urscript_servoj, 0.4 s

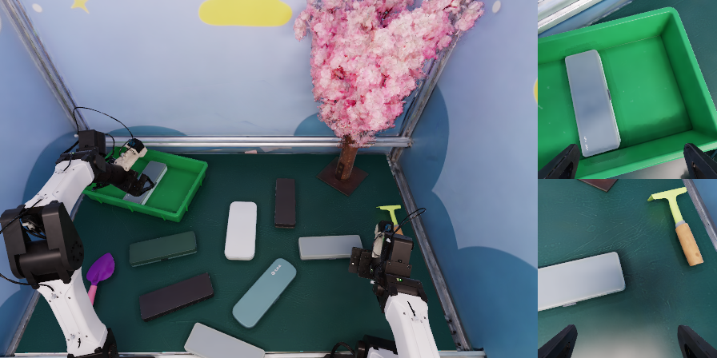R joints -11 49 26 -24 0 -2, 253 -357 101, 65 -14 -75, -20 -98 0, 92. L joints 10 116 98 -43 22 35, 498 327 142, 51 -29 -81, -51 -86 0, 92. Camera -132 -54 891, 65 -2 -76, -1 -100 2
servoj([-0.1896, 0.8559, 0.4499, -0.4198, -0.0062, -0.0265]) # right
rq_move(0) # right
servoj([0.1742, 2.0197, 1.7114, -0.7511, 0.3824, 0.6064]) # left
rq_move(0) # left

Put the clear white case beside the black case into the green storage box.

servoj([0.1323, 1.8459, 1.4674, -0.7331, 0.4509, 0.7678]) # left
